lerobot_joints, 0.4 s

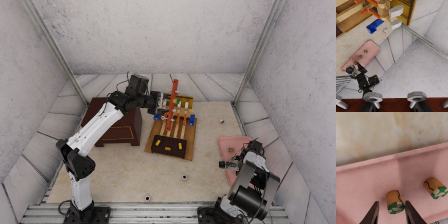R joints -35 81 40 -34 0 -117, 212 -452 31, 18 -14 -97, 97 -12 20, 38. L joints -36 113 126 -47 25 -109, 391 -68 353, 35 -78 -52, 69 -15 71, 48. Camera -129 -73 881, 67 1 -74, 0 -100 -1
{"right_j1.pos": -34.5, "right_j2.pos": 81.0, "right_j3.pos": 39.5, "right_j4.pos": -34.4, "right_j5.pos": 0.1, "right_j6.pos": -117.1, "right_grip.pos": 41, "left_j1.pos": -36.2, "left_j2.pos": 112.9, "left_j3.pos": 125.9, "left_j4.pos": -47.4, "left_j5.pos": 25.2, "left_j6.pos": -108.5, "left_grip.pos": 52}

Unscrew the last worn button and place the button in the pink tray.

{"right_j1.pos": -34.5, "right_j2.pos": 77.3, "right_j3.pos": 51.8, "right_j4.pos": -51.0, "right_j5.pos": 0.1, "right_j6.pos": -100.5, "right_grip.pos": 41, "left_j1.pos": -36.2, "left_j2.pos": 112.9, "left_j3.pos": 125.9, "left_j4.pos": -47.4, "left_j5.pos": 25.2, "left_j6.pos": -108.5, "left_grip.pos": 5}
